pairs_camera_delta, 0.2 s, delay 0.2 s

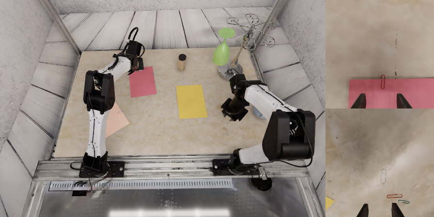R 324 43 836, 3 48 88, 71 60 -36, 29. L -162 -252 1020, -7 -14 99, 99 -15 5, 34. Camera 825, -2 -47 -88

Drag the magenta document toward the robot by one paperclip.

R: position x=+0 y=+0 z=+0 grip=+1 | L: position x=+0 y=-2 z=+7 rotation rx=+0.7 ry=-0.8 rz=+0.5 grip=-1
